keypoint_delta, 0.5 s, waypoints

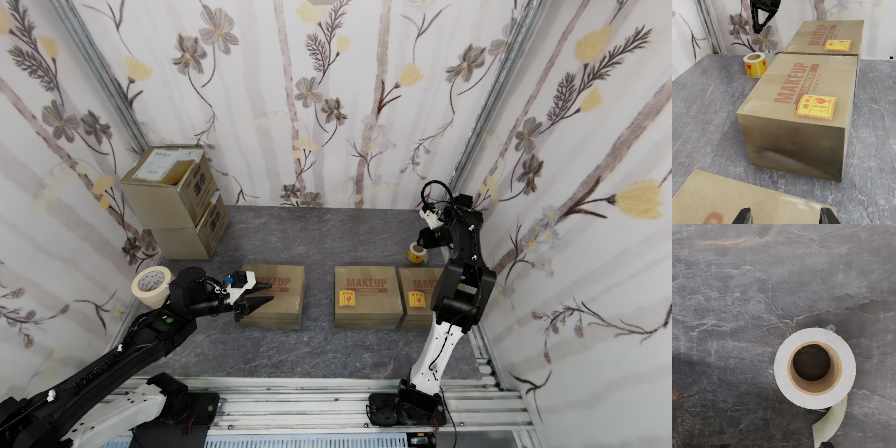R 336 739 585, -22 89 41, 95 10 29, 39. L -159 659 339, 92 23 33, 31 10 -94, 31. Camera 883, 2 75 67, 100 -3 0

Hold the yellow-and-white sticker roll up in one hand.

R521515517509510487516503494 L516495492500474527495470515
